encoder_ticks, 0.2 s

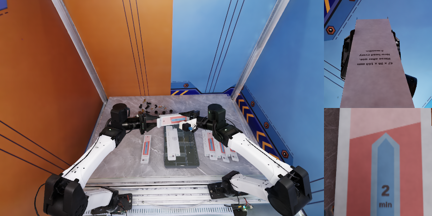R joints 20 64 49 -3 -33 -70, 304 -91 283, 55 79 -27, 55 -10 83, 48. L joints -22 75 59 0 59 -110, 276 35 317, 14 -98 -16, 58 -5 82, 27. Camera -123 35 847, 67 -4 -74, -10 -99 -3
2279,2775,2605,2013,1670,1255,48,1792,2905,2717,2052,2715,796,27

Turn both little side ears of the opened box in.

2282,2774,2601,2021,1656,1253,36,1795,2898,2715,2043,2730,799,26
